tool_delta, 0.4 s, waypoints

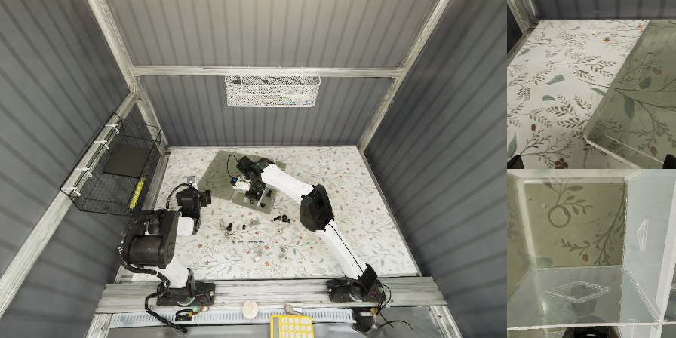R 5 831 513, -9 99 10, 35 -6 94, 20. L -265 797 523, -20 42 89, 98 9 18, 94. Camera 877, 0 77 64, 100 0 0

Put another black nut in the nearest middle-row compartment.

R502496506501501499480 L500500500500500500500
